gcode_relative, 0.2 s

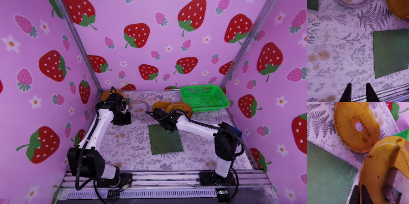R 343 -32 131, 65 -13 -75, 50 -67 55, 5. L 286 231 186, 19 -28 -94, 0 -96 29, 21. Camera -118 77 874, 64 -1 -77, -1 -100 0

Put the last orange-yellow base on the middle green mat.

T1 G91 G1 X-16.3 Y16.0 Z-8.2 A0.8 B-0.6 C1.3 S0.0
T2 G91 G1 X0.0 Y0.0 Z0.0 A0.0 B0.0 C0.0 S20.4
